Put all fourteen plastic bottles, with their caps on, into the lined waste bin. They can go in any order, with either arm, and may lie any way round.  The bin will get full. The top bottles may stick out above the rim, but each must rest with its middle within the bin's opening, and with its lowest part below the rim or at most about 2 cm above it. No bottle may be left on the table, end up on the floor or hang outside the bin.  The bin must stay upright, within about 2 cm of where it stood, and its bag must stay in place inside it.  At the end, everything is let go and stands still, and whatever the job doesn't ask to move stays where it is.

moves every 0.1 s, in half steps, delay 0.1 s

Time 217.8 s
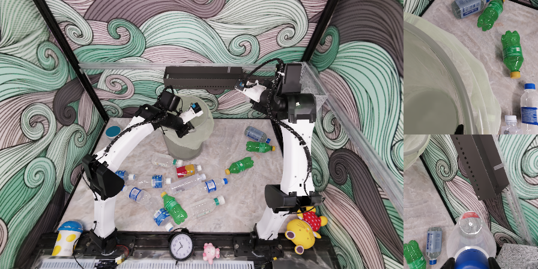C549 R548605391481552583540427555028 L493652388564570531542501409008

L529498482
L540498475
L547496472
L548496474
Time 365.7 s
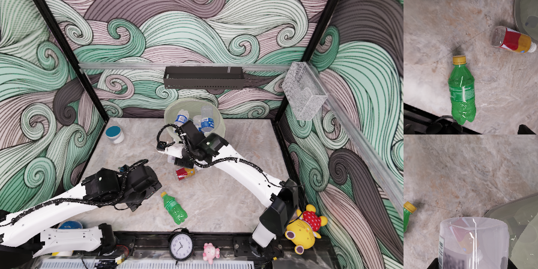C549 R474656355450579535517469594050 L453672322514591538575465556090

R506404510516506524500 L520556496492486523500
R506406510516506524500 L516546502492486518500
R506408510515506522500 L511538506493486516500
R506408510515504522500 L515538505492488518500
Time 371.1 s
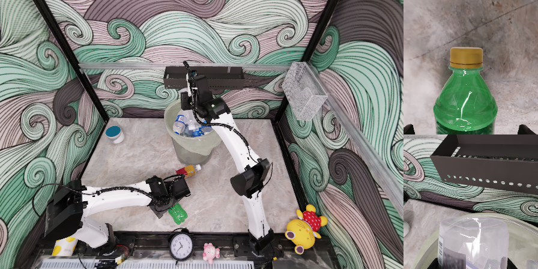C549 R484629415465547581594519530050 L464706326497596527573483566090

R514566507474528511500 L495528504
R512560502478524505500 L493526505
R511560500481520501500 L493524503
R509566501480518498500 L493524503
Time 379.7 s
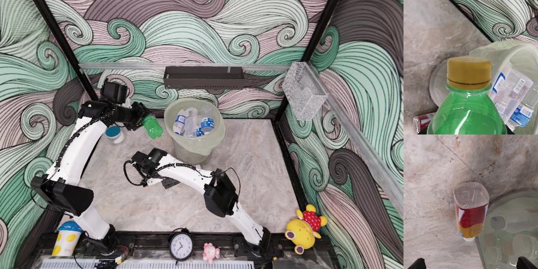C549 R468689353519589541459469586077 L443637392536571561568435534060

R511502495498498494500 L503476501510502498500
R509500496 L500480500508502499500
R507500497 L499484498506502500500
R504496498 L498486496
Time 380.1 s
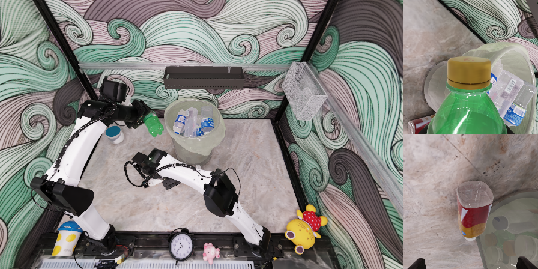C549 R469690353521589541457471585077 L444635393537568563568434531060

R502496499 L498488494
L498490494
L498494496
hold
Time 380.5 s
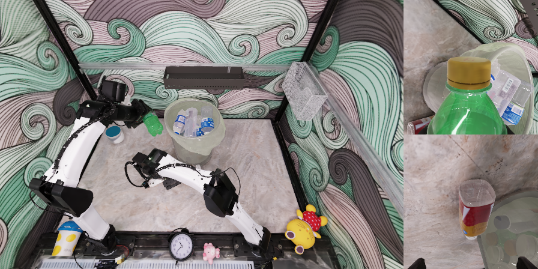C549 R469690353522589540456472586077 L444633393538567564568433530060

hold
L501504502
L501504502
L501504502
hold
hold
L500504500
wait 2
R496512506491500506496 L517480510505504502500
R493526509485500511495 L534456519513510505500
R491534510481500512500 L541448522516512508500
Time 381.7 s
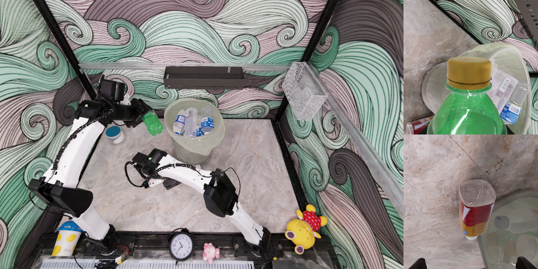C549 R469690352521589540456473586075 L445630393538565566568432527060

R490546517476500516500 L554470527514514514500
R490560519471498518500 L561498533513514521500
R489568520469498519500 L567508542514514523500
R494562528472498520500 L571520547516514528500
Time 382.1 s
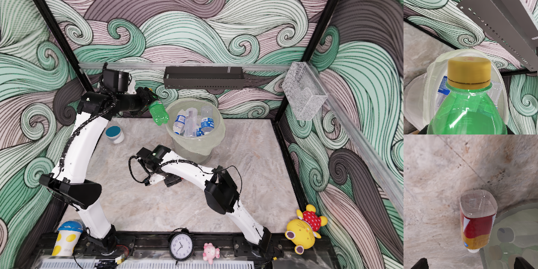C549 R469694355515594531458478588073 L454618397543556571572431511060

R500552537475498523500 L572524550520512533500
R504542535480500521500 L559528545518510529500
R502548532485500517500 L558542546518510534500
R495552526491498515500 L552550548518510538500
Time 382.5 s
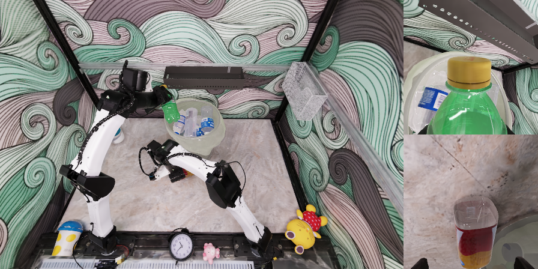C549 R471700360508597521461483591073 L466620402542554573580440498060

R489546515492496512500 L540542540515508531500
R489548511493496509500 L531552535508508529500
R488548513495498509500 L520556527502506527500
R494554511496500506500 L517560526500504526500
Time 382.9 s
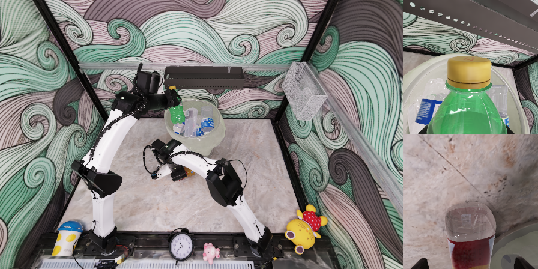C549 R471704363504598520461483590073 L472625406540555574587452489060

R496556510495500504500 L520560522497504525500
R497552510495500504500 L521556520496504521500
R496544510495500504500 L515548515496504517500
R497540508495502504500 L506548509493502516500
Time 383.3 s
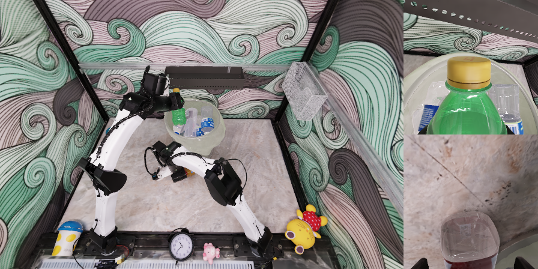C549 R471708363504598520460483590073 L474629409537557573590460486060

R499538507495502504500 L502548506491500515500
R500540504494502502500 L502554506488500513500
R502542504494502502500 L504558505486498512500
R500540506494500502494 L506556504487500512514
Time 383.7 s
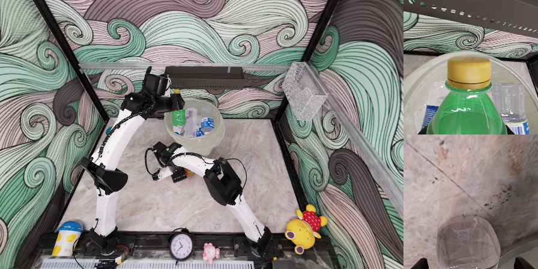C549 R471710364503598521461482590073 L474632409536559572592463485060

R502540504494500502494 L504550505490498508514
R502536504494500502488 L503544503492498507510
R502532504494502502488 L503540503492498507500
R502528504494502502488 L502518499
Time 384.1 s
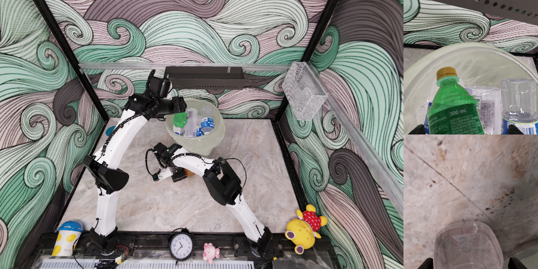C549 R471712364503598521460482590060 L475637409534563570593464487073

R502528504494502502488 L502508499
R501528502493502503488 L502508499
R501528502492502501488 L504508498
R503526501494502500488 L502508499
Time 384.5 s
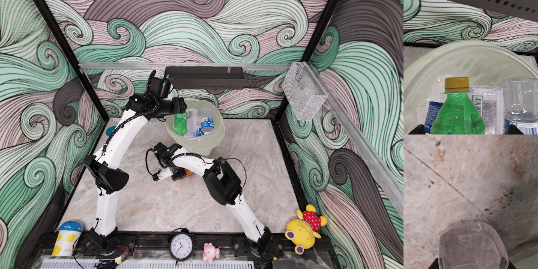C549 R471712365502598521461482590048 L475637409533563570593465487073

R503526501494500500494 L502508499
R502524499494500500494 L501508502
R502526499494500500494 L499508503
R502524499496500500504 L500508500
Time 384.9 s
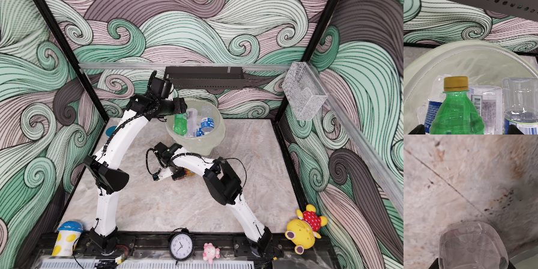C549 R471712365502598520461482590048 L475637409533563570593466487073

R502524499 L500508500
R502526499 L500508500
R502526499 L500508500
R504526498 L500508500
R504526498 L500508500
R503514497 L486482497502502499500
R502504495495502498500 L471456492506502498500
R499490492 L447450476507502501521
R497476488496504502500 L430448462506502504521
R496464484 L417454450503502507512
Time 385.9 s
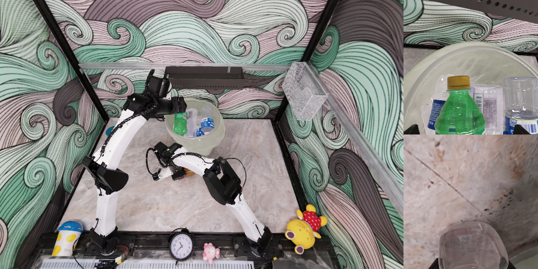C549 R470712365502598519461483590048 L470637407531565569594468488093

R493450477497506503500 L414446442506502504500
R489434472498508505500 L415456440505502507500
R486424471501510508500 L417472439501502508500
R485420469501510508500 L423480443501504508500
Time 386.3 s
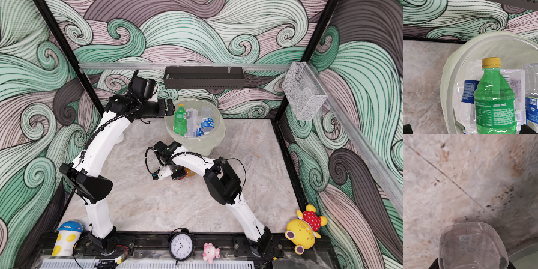C549 R471709363503599517464485592048 L457632399526566570596473490094

R484416466502510510500 L424492440499504509500
R482410466505510513500 L424500436499504509500
R485408469506510515500 L424496436501502508500
R486408471506510515500 L427494437505502507500
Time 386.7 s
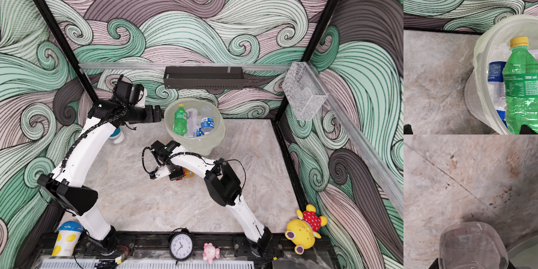C549 R469705360502599516468486594048 L446635392522570568597478491094

R489414474503510514500 L428492441507502506500
R488418477503510514500 L428496441507502506500
R490420476503510514500 L432494444509504505500
R490420476504510516500 L432496446509504505500
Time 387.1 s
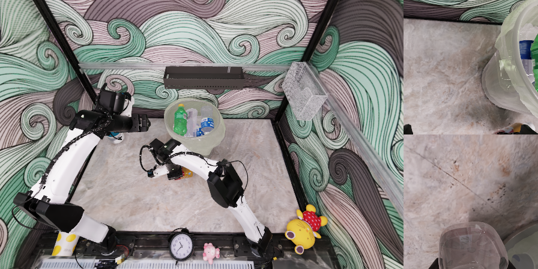C549 R468700358500599515473485595048 L434637382517572567598483493094

R491420478506508515500 L434498445510504504500
R490420480506508515500 L436500444511502506500
R491424482506508515500 L438502443511502506500
R491426482504508516500 L439500445512502508500
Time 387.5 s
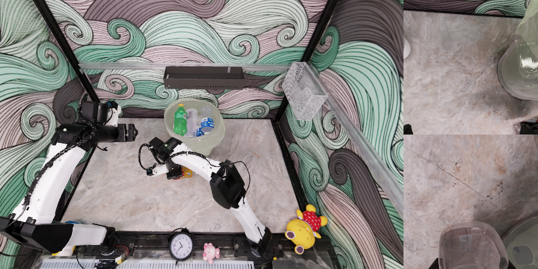C549 R468696357497599515478484596048 L422640373512572568599488495094

R492428481505506513500 L443500450511502506500
R493430483505504513500 L461498464510504504500
R492434486505504513500 L473498470510504504500
R494436485505502513500 L479498474510504504500
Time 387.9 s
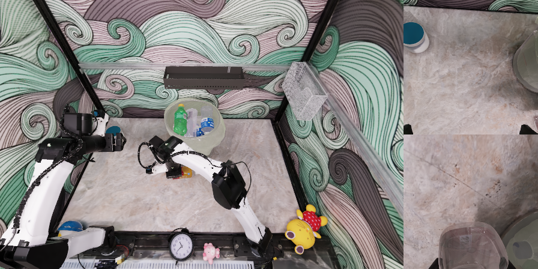C549 R468693356496599515481484597048 L412642364507571570600493497094

R492438486507502512500 L476500473508504503500
R493438488507502512500 L478494477510502503500
R495440487506502510500 L482492482509504501500
R495442487506502510500 L489496483509504501500
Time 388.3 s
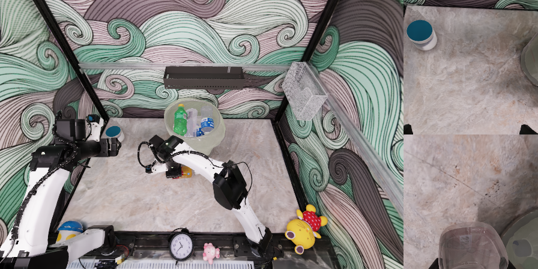C549 R468692356494599515482484597048 L408644361505571571600495498094

R495442487506502510500 L490496487509504501500
R493442488506502510500 L492494486509504501500
R493440488506502510500 L491490489508502499500
R493440488506500510500 L491490489508502499500
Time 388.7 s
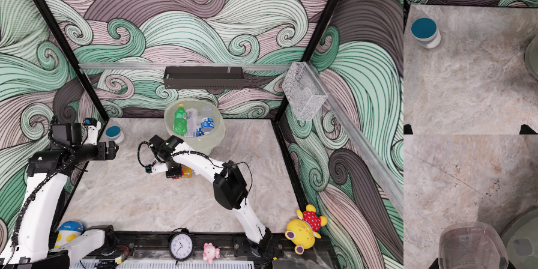C549 R468692356495599515483484597048 L405645359504570571600497498094

R493442488506500510500 L496492491506504500500
R493446488506500510500 L501492493506504500500
R494446490506500510500 L505492496506504498500
R494450490506500510500 L505492496506504498500
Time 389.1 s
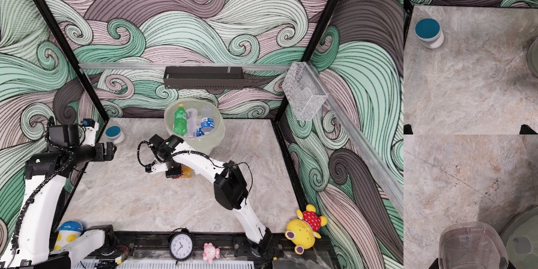C549 R468689355493598516484483597048 L404645358503570572600497499094

R495466493505500507500 L505492496506504498500
R498488496 L505492496506504498500
R500508500 L504492498506502498500
R501514502 L503492501
